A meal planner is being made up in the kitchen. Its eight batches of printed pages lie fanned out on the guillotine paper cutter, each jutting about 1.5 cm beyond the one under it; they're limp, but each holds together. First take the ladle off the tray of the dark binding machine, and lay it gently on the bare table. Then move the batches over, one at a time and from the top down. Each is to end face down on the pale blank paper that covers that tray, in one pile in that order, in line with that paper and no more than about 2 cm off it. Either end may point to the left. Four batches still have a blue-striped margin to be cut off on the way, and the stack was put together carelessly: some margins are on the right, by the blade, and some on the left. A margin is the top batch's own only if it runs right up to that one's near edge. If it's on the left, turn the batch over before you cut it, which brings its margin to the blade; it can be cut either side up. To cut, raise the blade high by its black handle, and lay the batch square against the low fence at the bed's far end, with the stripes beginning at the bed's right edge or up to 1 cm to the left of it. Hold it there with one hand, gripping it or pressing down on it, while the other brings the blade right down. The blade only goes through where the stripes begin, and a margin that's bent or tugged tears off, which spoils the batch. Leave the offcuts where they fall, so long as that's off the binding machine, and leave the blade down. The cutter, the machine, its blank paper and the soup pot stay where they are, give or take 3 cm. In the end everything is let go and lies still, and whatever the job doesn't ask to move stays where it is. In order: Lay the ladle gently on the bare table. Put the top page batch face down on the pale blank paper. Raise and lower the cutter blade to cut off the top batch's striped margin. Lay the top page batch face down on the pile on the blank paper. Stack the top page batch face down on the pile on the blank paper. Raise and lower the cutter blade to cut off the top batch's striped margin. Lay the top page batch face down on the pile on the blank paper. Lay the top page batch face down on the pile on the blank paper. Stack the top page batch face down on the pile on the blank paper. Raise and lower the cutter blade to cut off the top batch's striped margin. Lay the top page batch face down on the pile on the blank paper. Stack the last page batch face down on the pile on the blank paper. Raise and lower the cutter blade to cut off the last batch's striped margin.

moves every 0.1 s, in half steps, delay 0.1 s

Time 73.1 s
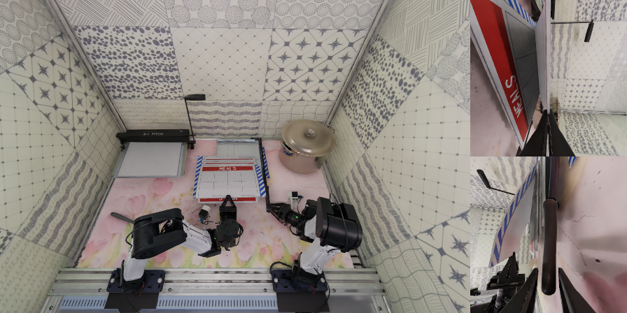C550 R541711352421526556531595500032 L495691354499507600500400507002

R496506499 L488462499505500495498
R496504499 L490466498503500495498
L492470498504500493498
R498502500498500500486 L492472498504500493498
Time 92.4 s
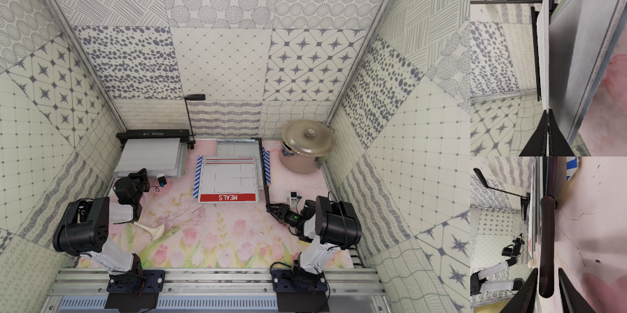C550 R540712352421527556531595498032 L397692390492519598499598481002

L505508495510502500498
L505506495506502499498
L505502497506502499498
L505504497
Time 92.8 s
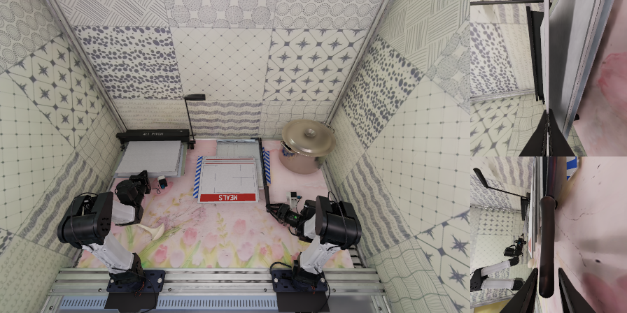C550 R540712352421527556531595498032 L397695389492519598498598481002

L505510495503502496498
L505512495
L505512495501502496498
L505510495
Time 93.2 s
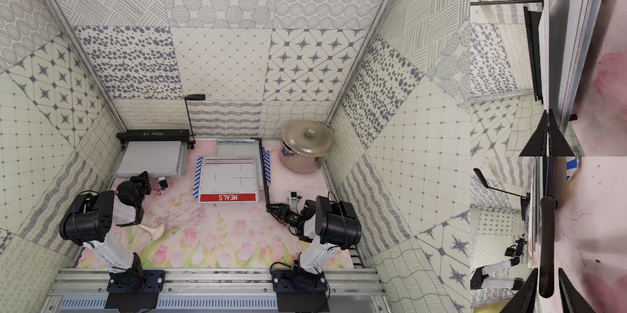C550 R540712352421527556531595498032 L397697389492519598498598481002

L505508495
L505506495
L505506495
L505506495
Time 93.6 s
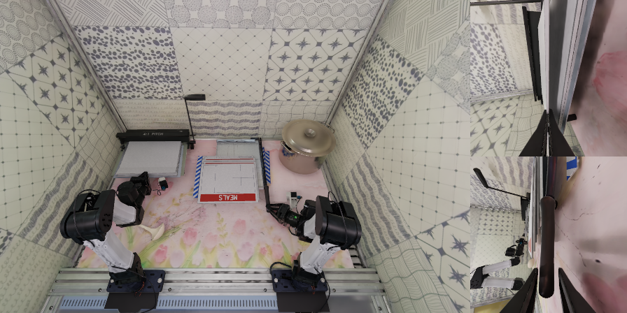C550 R540712352421527556531595498032 L397697389492519598497598481002

L505506495
L505506497
L504504499
L504502499
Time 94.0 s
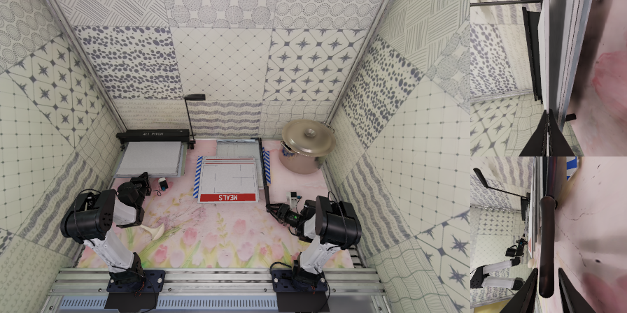C550 R540712352421527556531595498032 L397697388492518598497598481002

L504502499
L504504499
L504504499
L504504499
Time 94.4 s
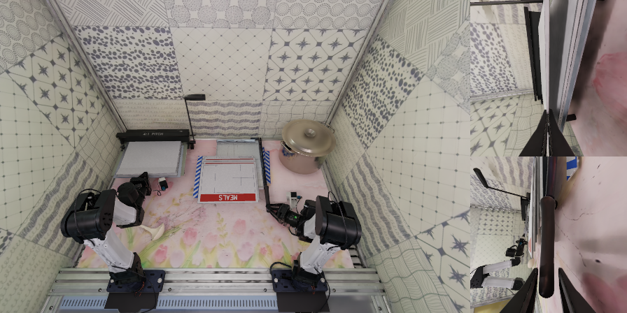C550 R540712352421527556531595498032 L397697388492518598499598482002

L504506499
L504506499
L504504499
L502504498
L502504498
L502504498
L502504500
L502504500
L502504500
L502504500
L502504500
L502504500
L502504500
L500502500498500500514
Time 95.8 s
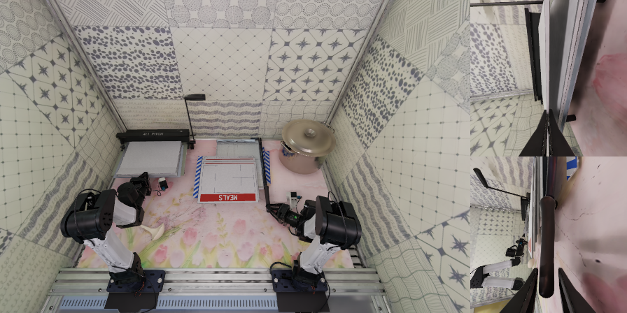C550 R540712352421527556531595498032 L397697388492518598499598482002

L500502500498500500509
L498496498500500500506
L497492495
L499490477
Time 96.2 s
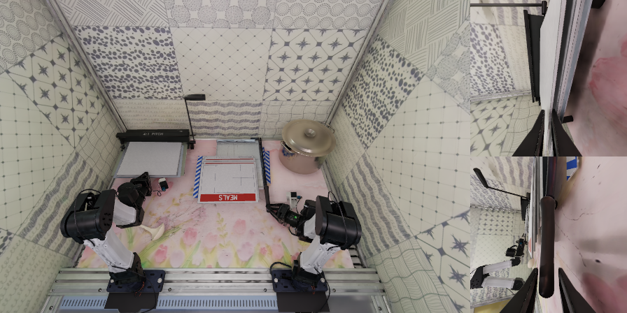C550 R540712352421527556531595498032 L398698388494520598501598480011

L500488461
L514484442501498504535
L526474436505498505535
L522452454513498507519
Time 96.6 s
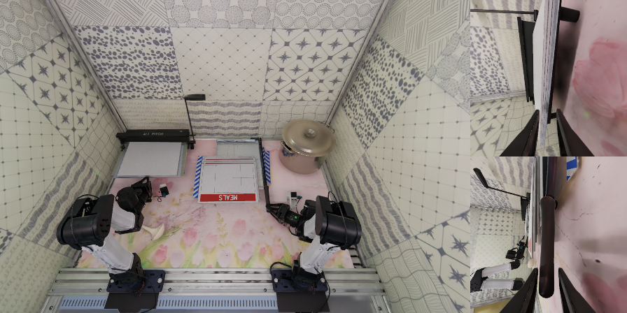C550 R540712352421527556531595498032 L401702378497527596503596473045

L537444471517496506500
L547448481518494504500
L561452482516494501500
L559454484516492501500
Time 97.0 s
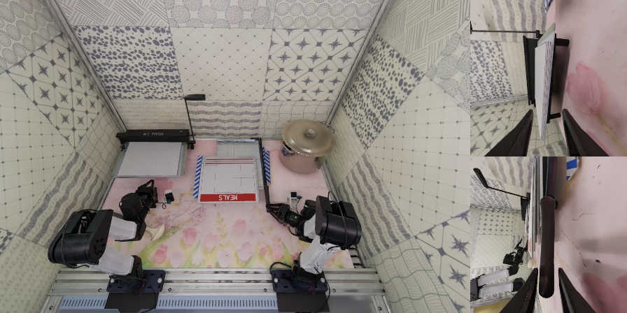C550 R540712352421527556531595498032 L413699373503526596503596473045

L554454487516488501500
L554454487516486499500
L551458482516482501500
L548458477516480501500
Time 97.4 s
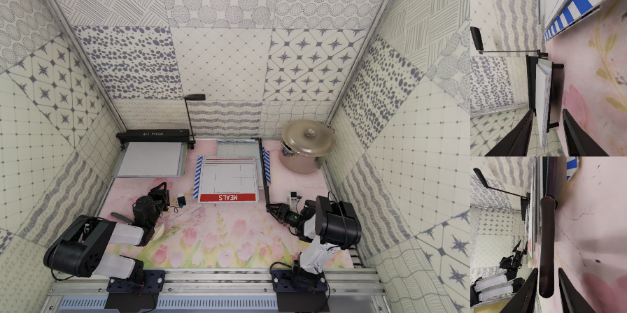C550 R540712352421527556531595498032 L428698369508527596502596473045

L544460475516478501500
L537458469516478499500
L534458464519476498500
L535456460519476498500
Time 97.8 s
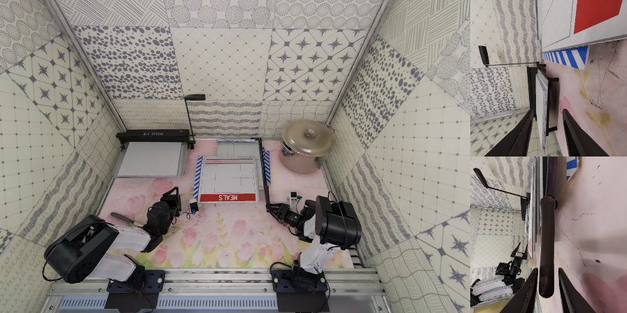C550 R540712352421527556531595498032 L441698362509527596500596473045

L535458458519476496500
L535460460519476496500
L536460465520476494500
L545464471520476494500
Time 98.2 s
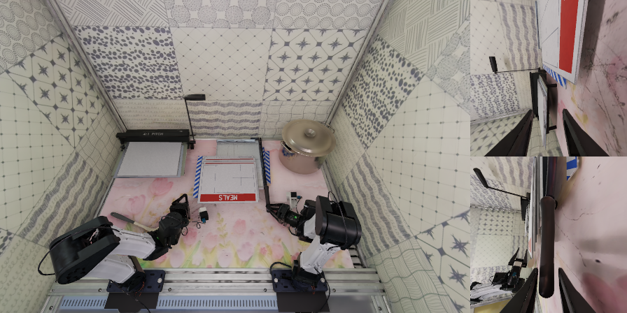C550 R540712352421527556531595498032 L452699353509525596497597475045

L550466476518476492500
L554468477519476490500
L557474483517476487500
L558484488517478489500
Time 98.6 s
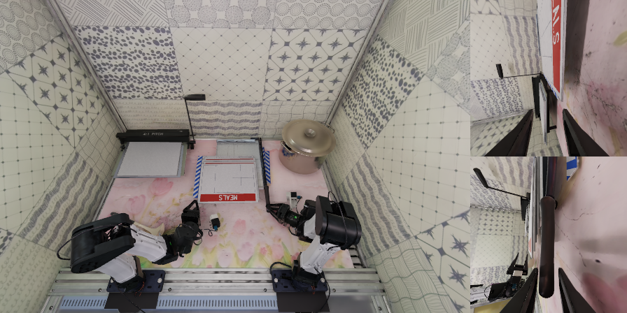C550 R540712352421527556531595498032 L464699347507522597496598478045

L559492494515478489500
L560502498515480489500
L561508503513482488500
L556510504513484488500
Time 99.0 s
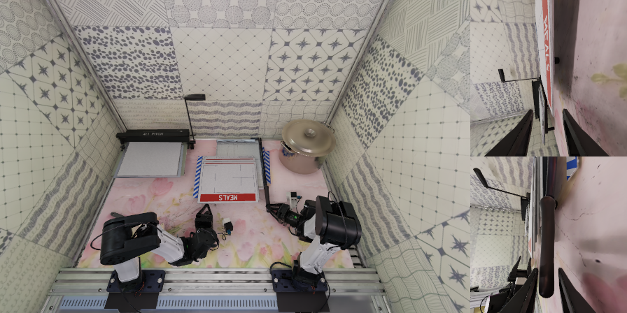C550 R540712352421527556531595498032 L476705345504521598496598479045

L562504505513484486500
L568502508515486487500
L558494508515486487500
L548488514513488488500
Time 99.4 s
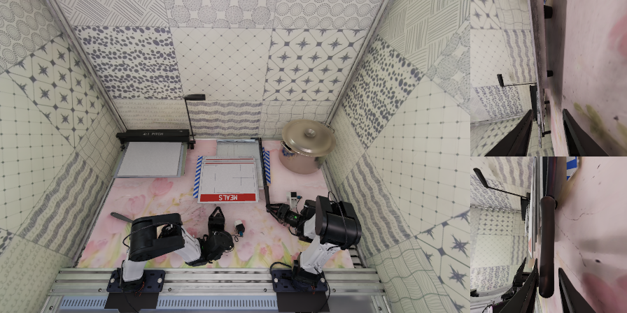C550 R540712352421527556531595498032 L488711346504519598497598481045

L541480519513488488500
L536476522513488488500
L523478527510488492500
L510476531509488496500
